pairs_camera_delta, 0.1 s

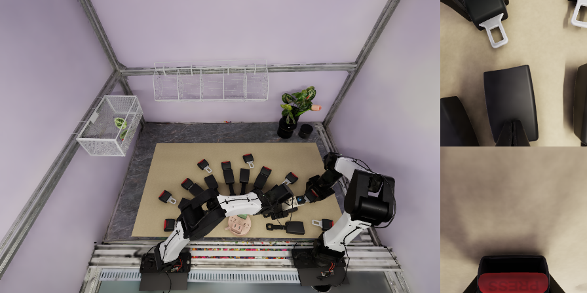R 436 233 925, -20 69 69, 46 69 -56, 50. L 285 275 877, 59 32 74, 12 87 -47, 0. Camera 912, -2 -61 -79

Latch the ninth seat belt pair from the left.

R: position x=+2 y=+6 z=-16 rotation rx=+0.7 ry=+7.2 rz=+9.9 grip=-16 | L: position x=-17 y=+20 z=+14 rotation rx=-1.0 ry=-1.9 rz=+1.5
